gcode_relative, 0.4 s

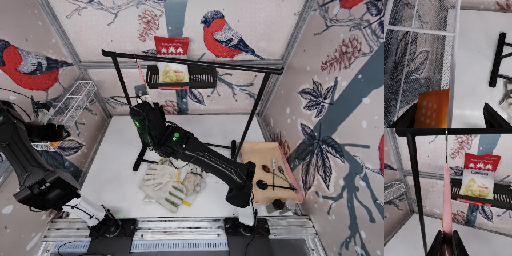R 324 104 488, 96 26 -9, 27 -96 3, 15. L 287 505 349, 53 5 -85, 7 -100 -1, 78. Camera -128 -58 873, 65 0 -76, -1 -100 -1

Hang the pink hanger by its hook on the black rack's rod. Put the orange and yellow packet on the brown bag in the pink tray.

T1 G91 G1 X-7.1 Y-2.4 Z1.8 A0.1 B0.2 C-0.1 S34.2
T2 G91 G1 X-0.4 Y-0.7 Z0.2 A0.2 B-0.1 C0.2 S78.3
